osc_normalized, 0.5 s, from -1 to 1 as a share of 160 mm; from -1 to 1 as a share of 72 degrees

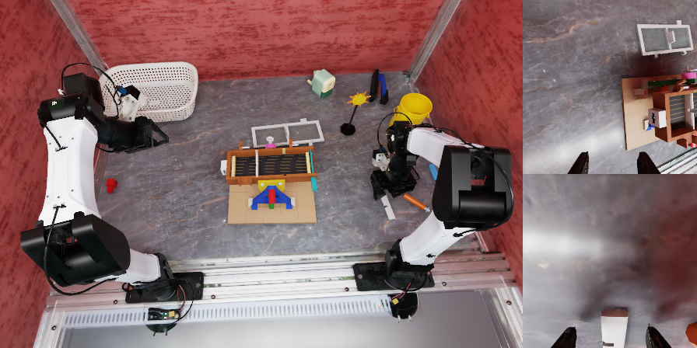R 226 -335 22, -17 -1 -99, 10 -100 0, 48. L 308 284 242, 37 -45 -81, -13 -89 44, 35. Camera -133 34 831, 49 0 -87, -5 -100 -2

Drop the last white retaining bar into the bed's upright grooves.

[0.000, -0.001, -0.004, 0.000, 0.000, 0.000, -0.10, 0.000, 0.000, 0.000, 0.000, 0.000, 0.000, 0.18]
